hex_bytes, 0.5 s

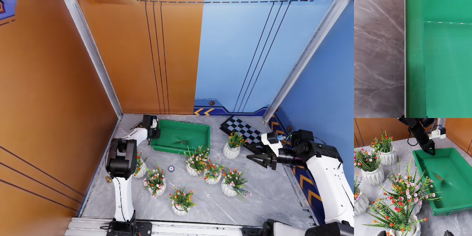R 302 548 315, -87 35 35, 38 1 92, 50. L -155 806 604, 18 84 52, 98 -11 -17, 12. Camera 852, -1 73 68, 100 1 0

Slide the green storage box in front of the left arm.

8008008008008008007BE76149A72D84C816798FFF
